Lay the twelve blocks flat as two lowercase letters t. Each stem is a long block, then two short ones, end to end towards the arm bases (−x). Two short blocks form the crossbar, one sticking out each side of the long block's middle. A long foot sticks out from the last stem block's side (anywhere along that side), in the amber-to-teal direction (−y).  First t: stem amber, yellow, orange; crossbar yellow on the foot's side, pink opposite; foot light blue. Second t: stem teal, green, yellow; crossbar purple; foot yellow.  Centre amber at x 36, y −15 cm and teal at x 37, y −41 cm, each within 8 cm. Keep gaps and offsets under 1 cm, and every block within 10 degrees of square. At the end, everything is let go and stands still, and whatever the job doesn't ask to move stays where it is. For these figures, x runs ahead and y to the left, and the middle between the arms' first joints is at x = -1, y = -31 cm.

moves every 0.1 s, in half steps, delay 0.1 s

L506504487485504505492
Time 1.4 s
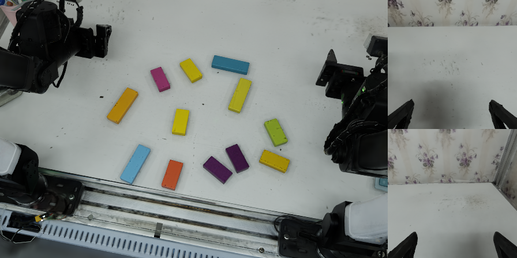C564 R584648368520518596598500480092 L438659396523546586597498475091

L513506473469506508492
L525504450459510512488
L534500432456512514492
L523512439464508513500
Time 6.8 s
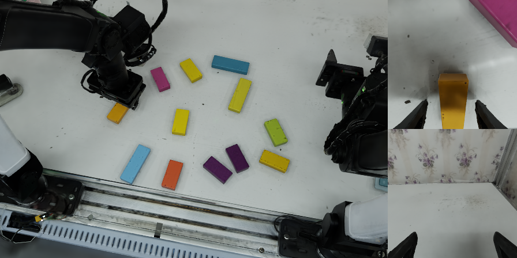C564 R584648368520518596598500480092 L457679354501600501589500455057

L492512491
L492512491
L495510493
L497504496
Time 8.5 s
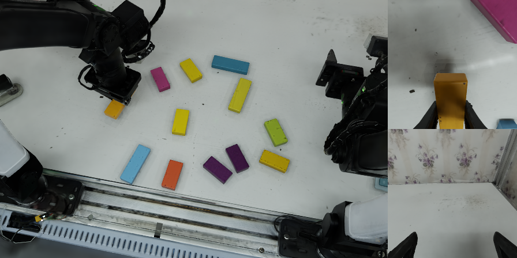C564 R584648368520518596598500480092 L457674355500600501591500458029

L516468574498480500490
L514484573494484503490
L516492574494484503490
L517492578496486501490
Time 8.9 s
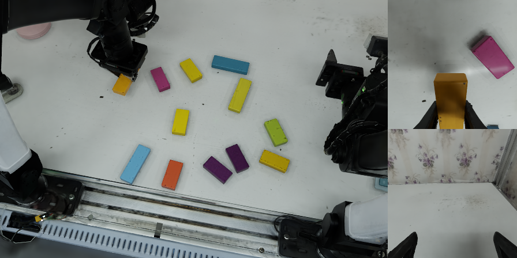C564 R584648368520518596598500480092 L460670367501600501594500465029

L517494580498484500490
L516504572498484500490
L513510559498484500490
L509512545498484502490
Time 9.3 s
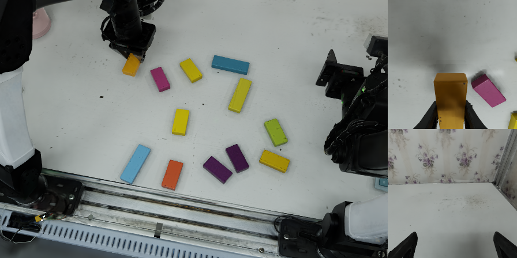C564 R584648368520518596598500480092 L464671381501600501596500472029

L505518528498484500490
L503518518498484500490
L503518514500486500490
L505516513502488500490
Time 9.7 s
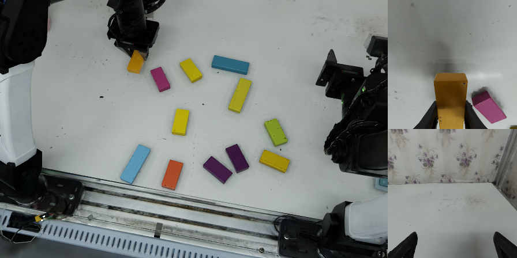C564 R584648368520518596598500480092 L465675384500600499597500477029

L505514515502490500490
L505514513502492498490
L504518511502494498490
L504512511
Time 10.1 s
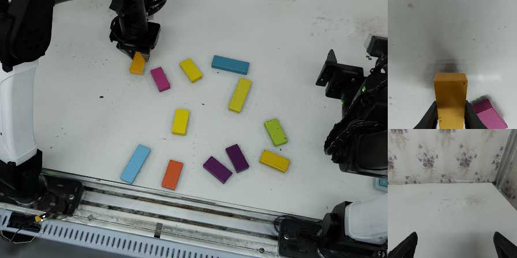C564 R584648368520518596598500480092 L465677385500600500598500480029

L501512508
L499516504
L496514503
L496512503
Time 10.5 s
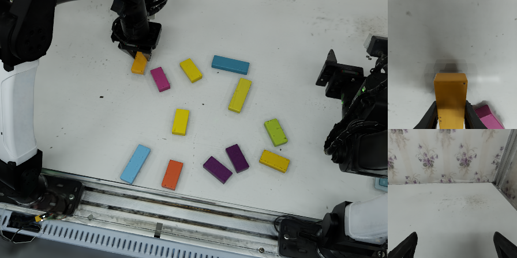C564 R584648368520518596598500480092 L466678386501600501598500480029

L496508503
L496506503
L496506501
L496506501
L498504500
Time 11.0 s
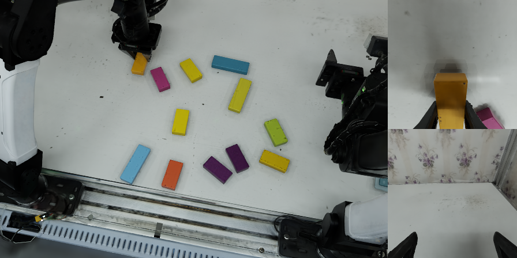C564 R584648368520518596598500480092 L466679386500600501598500481029

hold
hold
hold
hold
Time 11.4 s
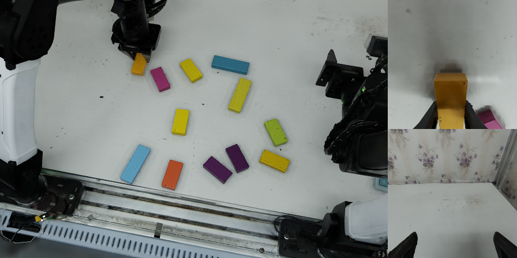C564 R584648368520518596598500480092 L465680386500600501598500482029

L500500500500500500526
L500500500500500500526
L500490500500500500518
L500480500
